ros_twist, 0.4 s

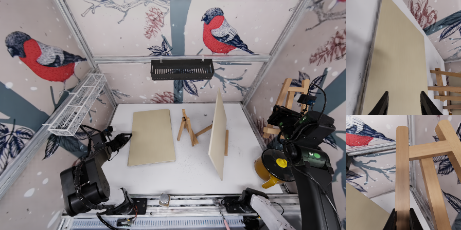R 312 -400 400, 95 -27 -13, -29 -95 -11, 18. L 353 346 100, 74 -47 -48, 10 -63 77, 44. Camera -50 62 797, 64 0 -77, -1 -100 -1

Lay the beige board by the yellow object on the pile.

right_twist: {linear: {x: 0.000, y: 0.000, z: 0.000}, angular: {x: 0.00, y: 0.00, z: 0.00}}
right_gripper: {position: 0.000}
left_twist: {linear: {x: -0.036, y: -0.197, z: 0.139}, angular: {x: 0.25, y: 0.06, z: -0.18}}
left_gripper: {position: 0.044}
